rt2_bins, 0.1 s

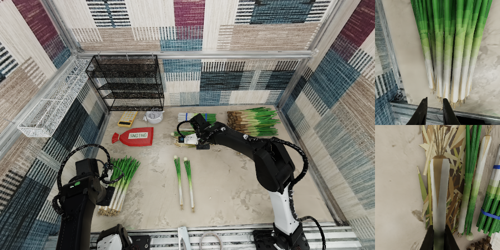R 437 -21 65, 45 11 -89, 89 -1 45, 13. L 162 394 109, 19 25 -95, -12 -95 -28, 21. Camera -45 51 798, 63 -1 -78, -4 -100 -1

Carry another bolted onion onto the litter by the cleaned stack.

0 138 135 127 128 127 128 227 128 128 128 128 128 128 195
